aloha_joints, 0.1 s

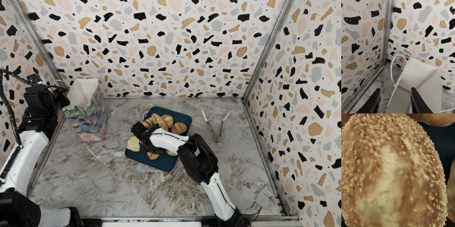R joints 47 128 97 -48 15 51, 354 3 24, 33 -5 -94, -11 -99 1, 85. L joints 7 78 73 -13 -13 -16, 424 397 352, 90 33 -28, 40 -90 20, 40. Camera -137 -64 879, 65 -2 -76, -1 -100 1
[0.123, 1.355, 1.273, -0.222, -0.224, -0.271, 0.43, 0.813, 2.237, 1.693, -0.835, 0.264, 0.893, 0.91]

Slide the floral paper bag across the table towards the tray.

[0.123, 1.355, 1.273, -0.222, -0.224, -0.271, 0.43, 0.814, 2.233, 1.698, -0.839, 0.265, 0.893, 0.89]
